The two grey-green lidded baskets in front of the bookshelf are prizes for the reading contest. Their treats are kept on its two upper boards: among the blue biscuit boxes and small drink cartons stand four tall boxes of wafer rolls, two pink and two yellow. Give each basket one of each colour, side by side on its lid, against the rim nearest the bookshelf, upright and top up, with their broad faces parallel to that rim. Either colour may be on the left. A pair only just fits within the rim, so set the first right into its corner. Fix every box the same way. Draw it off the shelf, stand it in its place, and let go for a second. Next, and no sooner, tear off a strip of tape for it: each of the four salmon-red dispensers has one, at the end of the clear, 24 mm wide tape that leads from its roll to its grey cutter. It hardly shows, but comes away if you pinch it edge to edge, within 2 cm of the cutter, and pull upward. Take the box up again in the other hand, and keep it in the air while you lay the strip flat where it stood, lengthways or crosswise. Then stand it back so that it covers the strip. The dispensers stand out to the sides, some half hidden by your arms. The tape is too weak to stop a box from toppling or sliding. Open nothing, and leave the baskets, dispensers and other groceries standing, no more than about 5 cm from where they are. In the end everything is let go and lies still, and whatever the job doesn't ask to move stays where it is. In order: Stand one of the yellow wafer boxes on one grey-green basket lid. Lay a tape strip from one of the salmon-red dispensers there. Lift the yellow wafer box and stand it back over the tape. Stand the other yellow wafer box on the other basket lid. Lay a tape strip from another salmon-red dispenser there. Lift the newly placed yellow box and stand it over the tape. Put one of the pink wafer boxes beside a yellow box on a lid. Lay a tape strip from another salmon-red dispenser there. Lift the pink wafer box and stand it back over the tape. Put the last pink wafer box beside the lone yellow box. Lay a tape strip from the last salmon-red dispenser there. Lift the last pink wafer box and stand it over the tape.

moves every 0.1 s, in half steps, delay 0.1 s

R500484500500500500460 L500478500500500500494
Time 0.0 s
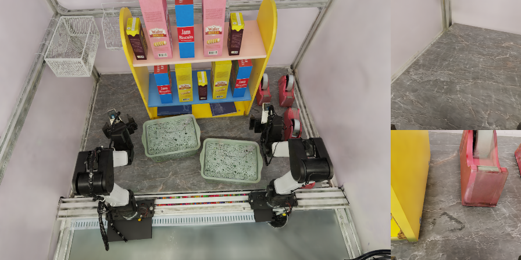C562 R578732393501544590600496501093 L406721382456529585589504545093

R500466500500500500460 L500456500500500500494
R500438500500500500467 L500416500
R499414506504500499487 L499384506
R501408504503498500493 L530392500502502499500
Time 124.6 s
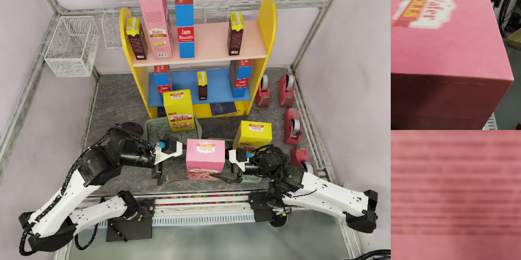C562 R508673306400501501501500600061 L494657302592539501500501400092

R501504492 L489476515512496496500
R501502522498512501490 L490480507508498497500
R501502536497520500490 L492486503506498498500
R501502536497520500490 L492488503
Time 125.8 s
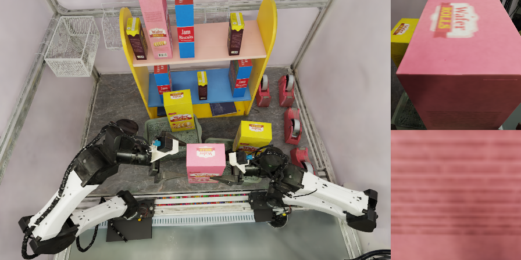C562 R508673305400500499499499600061 L493655304592538504502506400092

R500506497
R500506497
R499506498
R498502497
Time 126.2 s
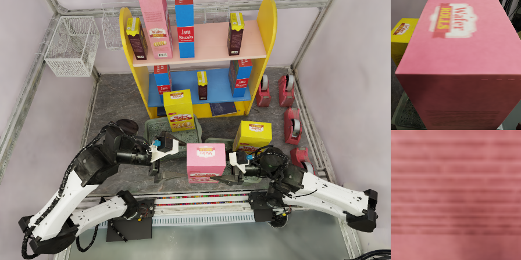C562 R508673305400501499499499600061 L493655304592538505503506400092

R499500498
hold
L514502495499502506500
L527506493498504511500
L535510494499504508500
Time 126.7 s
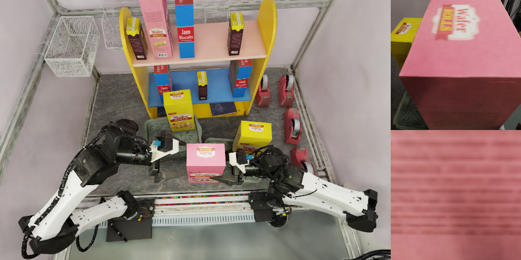C562 R508673305400501499499499600061 L494654303592539504502507400092

L537520503497500507500
L534524505497496502500
L534520505
L531516505
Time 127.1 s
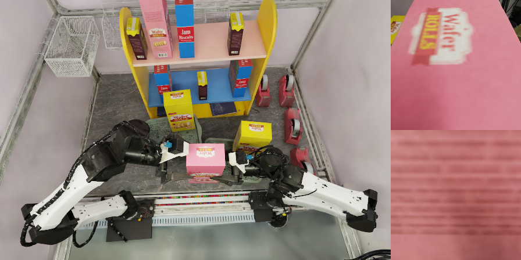C562 R508674305400501499499500600061 L499657303590543503500507400092

L523510508
L523512508
L524514505
L527516500
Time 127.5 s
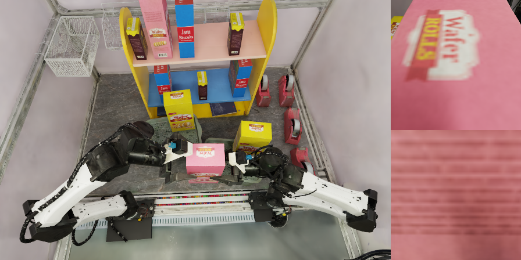C562 R508674305400501499499500600061 L501658303591542504501507400092

L528516502
L524514502
L518512504
L513510501
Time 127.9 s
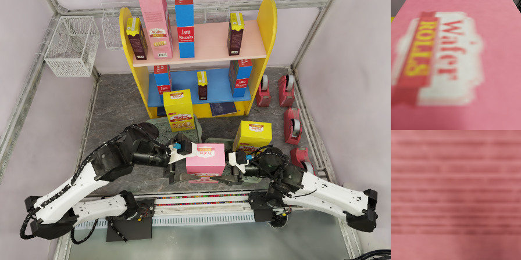C562 R508674305400501499499500600061 L503659304591542504501507400092

L510510500
L510510500
L509510499
L509508499
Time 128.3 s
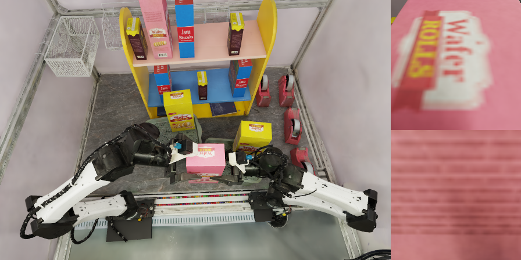C562 R508673305400501498498499600061 L504659304591542504502507400092

L506504498
hold
hold
hold
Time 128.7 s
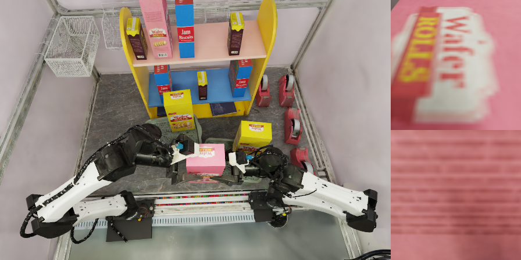C562 R508673305400501498498499600061 L505660304591542504502506400092

hold
L500502500500502503460
L500502500500502503460
L500502500500502503477
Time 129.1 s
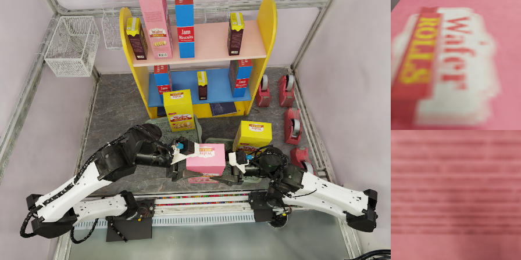C562 R508673305400501499499500600061 L505660303591542503501505400061

L500500503501500502489
L497500502501498502490
L497498502500498500490
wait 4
R502500499500498500528
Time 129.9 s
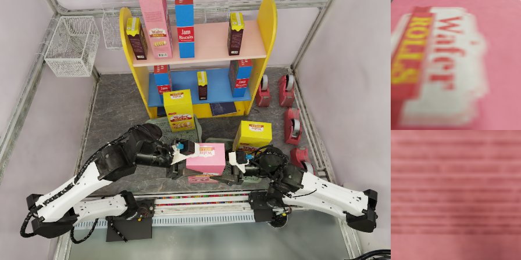C562 R508673305400500499499500600065 L505660303591542503501505400061

R502500499500498500528
R500500497500498500519
R501506502 L500490497
R500508503 L500486497504502495490
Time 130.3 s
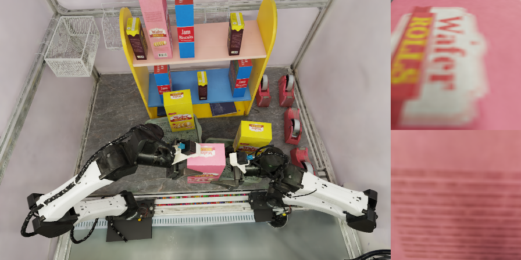C562 R508672304400499497497499600087 L505662304589545503502504400061

R500508503 L500486497504502495490
R518506504 L500486497504502495490
R536504506 L500486497504502495490
R562502504 L500486497504502495490
R576506496498498494500 L500488500
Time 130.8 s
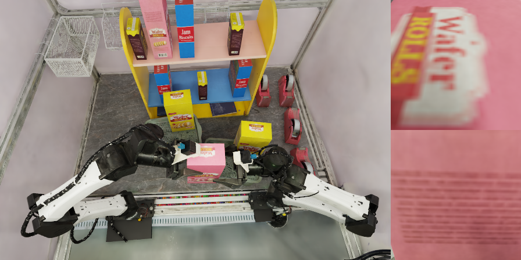C562 R513670307400496501501497600087 L505662304590544504502504400061

R558514488496494491500 L502488499
R526518488491496487500 L483496515502500496490
R500520493489498485500 L465504530502498499490
R483518507489508485500 L446514544500494500490
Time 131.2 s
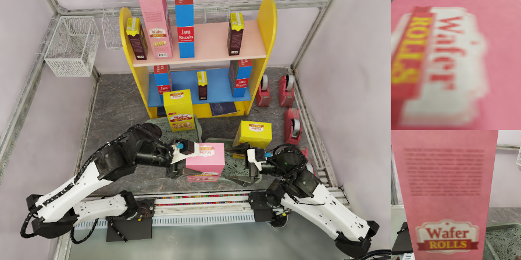C562 R520672307400500502502499600087 L501659308591541508506507400061

R472518520489516485500 L435528543498498504490
R468516531489524488500 L436540531495502506490
R467514539492532489500 L436552527490504507490
R466508545493538490500 L438558523487506507490
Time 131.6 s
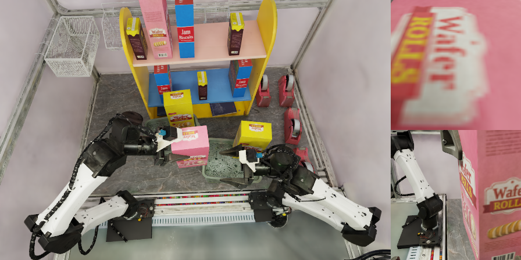C562 R514676308401508506507504600087 L490659319590539517514511402061

R464500546493540493500 L436558524486506508490
R462494550492544496500 L438556523486506505490
R462490550493548497500 L439556522485508503490
R462486547494548499500 L442550520486508501490
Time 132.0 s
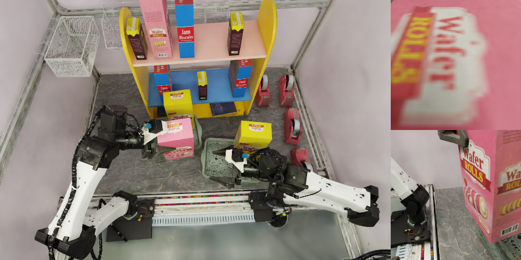C562 R508680311403516518519505598087 L479664327588541523519513403061

R462486547494550502500 L442544520484506499490
R462484547495550504500 L444536518488506497490
R465484543494548505500 L448528513489506495490
R465482540495548506500 L449526515488506494490
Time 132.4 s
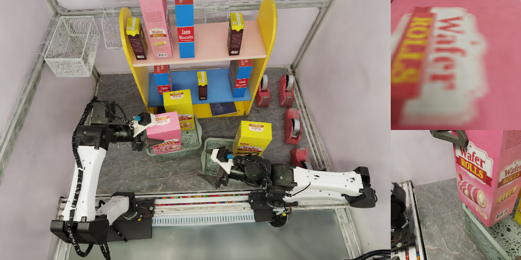C562 R500684314409523534536505593087 L468670336586545526523512403061

R467480536495548506500 L449526518487504492490
R465482533495546506500 L448528523486504491490
R465482530496548508500 L453526527486504488490
R464486529496548508500 L459522532486506488490
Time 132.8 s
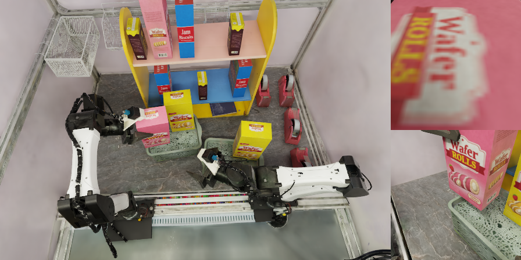C562 R492686317419527552555503584087 L456676347584547528524514404061

R467490526495546506500 L468516531487506485490
R469492525495546506500 L484510536485508483490
R472492523496542508500 L499508536484508482490
R477496519497538507500 L507506534483508483490
